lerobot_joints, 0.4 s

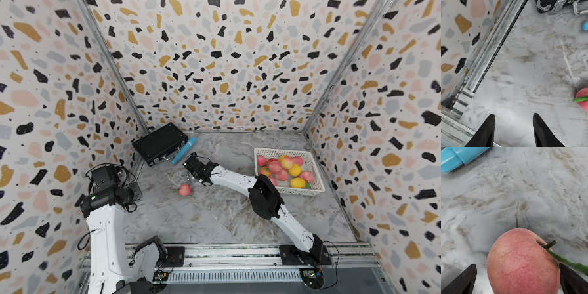R joints 57 145 125 -38 16 30, 376 176 39, 51 25 -82, 39 -92 -3, 89. L joints 30 55 53 -59 0 0, 199 421 175, 42 24 -87, 51 -86 1, 40. Camera -57 65 790, 64 -2 -77, -1 -100 2
{"right_j1.pos": 56.8, "right_j2.pos": 145.4, "right_j3.pos": 124.6, "right_j4.pos": -38.3, "right_j5.pos": 16.4, "right_j6.pos": 29.9, "right_grip.pos": 94, "left_j1.pos": 29.8, "left_j2.pos": 54.9, "left_j3.pos": 53.3, "left_j4.pos": -59.4, "left_j5.pos": -0.4, "left_j6.pos": -0.2, "left_grip.pos": 42}

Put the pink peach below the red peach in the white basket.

{"right_j1.pos": 56.1, "right_j2.pos": 147.5, "right_j3.pos": 125.2, "right_j4.pos": -35.8, "right_j5.pos": 15.8, "right_j6.pos": 29.4, "right_grip.pos": 51, "left_j1.pos": 29.8, "left_j2.pos": 54.9, "left_j3.pos": 53.3, "left_j4.pos": -59.4, "left_j5.pos": -0.4, "left_j6.pos": -0.2, "left_grip.pos": 42}
